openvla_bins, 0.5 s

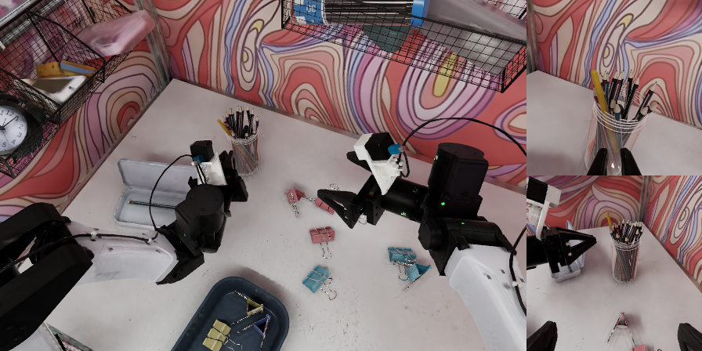R 137 0 596, -75 -32 57, 61 -67 43, 93. L -72 -37 686, 15 -78 61, 97 -1 -25, 9. Camera 722, 0 -53 -85

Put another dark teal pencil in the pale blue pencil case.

128 128 128 128 128 128 255 129 122 132 127 128 127 23
